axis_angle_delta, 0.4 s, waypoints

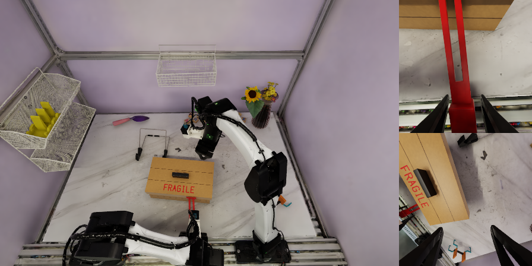R 336 -100 210, 6 14 -99, 93 -37 0, 80. L 55 -44 28, 53 0 -85, -7 -100 -5, 50. Camera -125 -61 881, 63 -2 -77, -2 -100 0

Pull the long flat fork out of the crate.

right position: 0.0 0.0 0.0; gripper: 8.0
left position: -0.2 -0.5 1.7; rotation: -0.46 -0.64 0.61 11.1; gripper: 5.0
